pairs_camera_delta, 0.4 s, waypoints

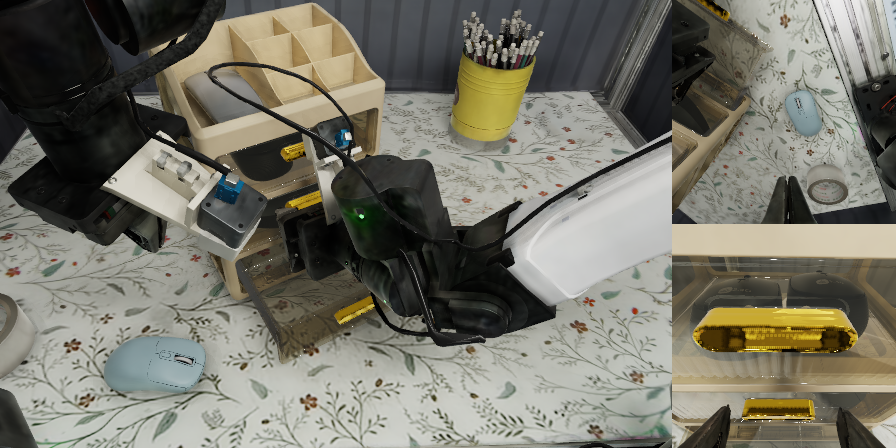R -24 -20 533, -47 -36 80, 87 -34 35, 72. L -148 9 375, 4 64 77, -43 71 -56, 0. Camera 497, 1 -71 -70

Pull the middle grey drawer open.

R: position x=-1 y=+2 z=+2 rotation rx=+0.1 ry=-0.1 rz=-0.5 grip=-2 | L: position x=+0 y=+0 z=+0 rotation rx=-0.1 ry=+0.1 rz=+0.3
